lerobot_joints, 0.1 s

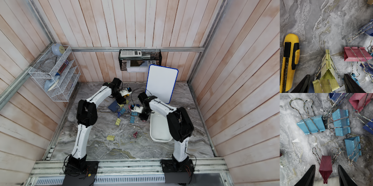R joints 30 109 79 -50 -8 -39, 325 -90 58, 7 21 -98, 93 -36 -1, 45. L joints -21 138 122 -58 16 40, 485 69 57, 16 -36 -92, -90 -45 2, 57. Camera -115 -60 895, 63 -1 -78, -2 -100 0
{"right_j1.pos": 30.1, "right_j2.pos": 109.0, "right_j3.pos": 78.7, "right_j4.pos": -49.9, "right_j5.pos": -8.0, "right_j6.pos": -38.7, "right_grip.pos": 47, "left_j1.pos": -21.2, "left_j2.pos": 137.9, "left_j3.pos": 122.1, "left_j4.pos": -57.6, "left_j5.pos": 16.4, "left_j6.pos": 39.9, "left_grip.pos": 60}

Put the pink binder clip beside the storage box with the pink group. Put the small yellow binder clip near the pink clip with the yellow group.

{"right_j1.pos": 30.0, "right_j2.pos": 109.3, "right_j3.pos": 75.4, "right_j4.pos": -45.7, "right_j5.pos": -8.2, "right_j6.pos": -37.4, "right_grip.pos": 47, "left_j1.pos": -21.6, "left_j2.pos": 137.8, "left_j3.pos": 118.3, "left_j4.pos": -53.0, "left_j5.pos": 15.9, "left_j6.pos": 39.0, "left_grip.pos": 60}
